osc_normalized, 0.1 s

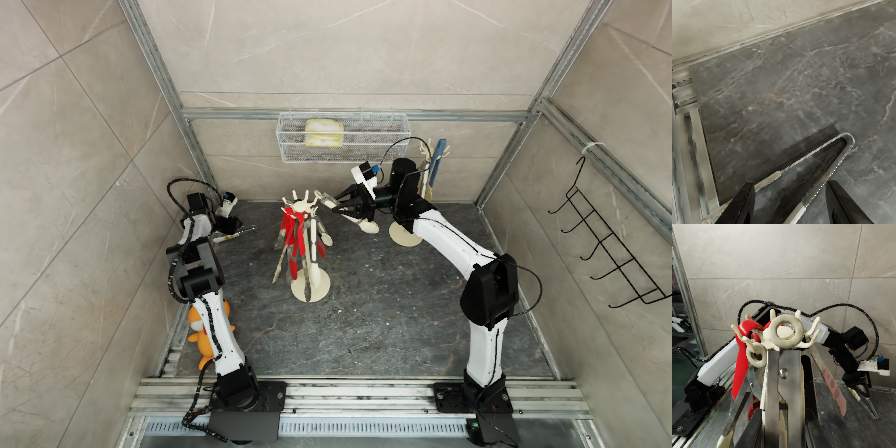R 371 72 380, -24 97 0, 97 24 -1, 25. L 576 471 63, 64 -24 -73, -36 -93 -1, 47. Camera -114 72 885, 64 0 -77, 1 -100 1

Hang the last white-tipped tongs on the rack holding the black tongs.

[0.000, 0.000, 0.000, 0.000, 0.000, 0.000, 0.69, 0.000, 0.000, 0.000, 0.000, 0.000, 0.000, -0.02]
